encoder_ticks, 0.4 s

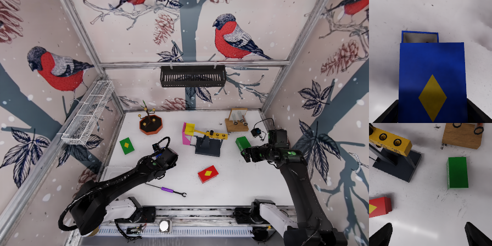R joints -5 58 59 -59 -13 -15, 254 -286 211, 54 19 -82, 26 -96 -5, 89. L joints -43 71 41 -34 -24 -59, 251 169 101, 58 5 -81, 32 -93 18, 76. Camera -121 34 899, 64 2 -77, 1 -100 -2
1994,2707,2719,1374,1897,1874,89,1562,2859,2512,1662,1771,1374,76

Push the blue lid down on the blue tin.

1996,2709,2732,1372,1926,1859,90,1564,2854,2494,1645,1744,1378,66
